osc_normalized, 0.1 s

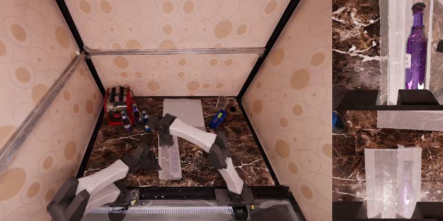R 236 56 106, 22 -2 -98, 2 -100 3, 23. L 133 96 37, 27 -59 -76, 4 -78 62, 3. Camera -125 62 876, 64 -1 -77, -1 -100 0

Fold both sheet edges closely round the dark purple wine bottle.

[0.002, -0.003, 0.023, 0.000, 0.000, 0.000, 0.42, 0.004, 0.001, 0.001, 0.000, 0.000, 0.000, 1.00]
